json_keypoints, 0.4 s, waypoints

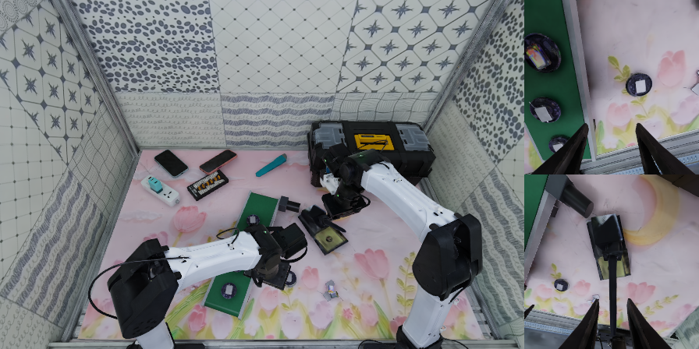R 339 -160 153, 7 3 -100, 32 -95 0, 34. L 190 40 80, 14 -5 -99, -36 -93 0, 60. Camera -111 59 887, 64 0 -77, 0 -100 0
{"right": {"points": [330.3, -163.8, 272.4, 330.5, -135.0, 152.9, 347.7, -185.7, 152.7]}, "left": {"points": [173.9, 45.6, 198.6, 176.0, 2.3, 79.8, 204.6, 77.2, 80.1]}}

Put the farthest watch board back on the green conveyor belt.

{"right": {"points": [328.7, -163.8, 285.7, 327.4, -135.5, 166.0, 344.8, -187.0, 165.9]}, "left": {"points": [185.5, -4.0, 186.5, 190.3, -47.0, 67.7, 217.7, 27.6, 68.4]}}
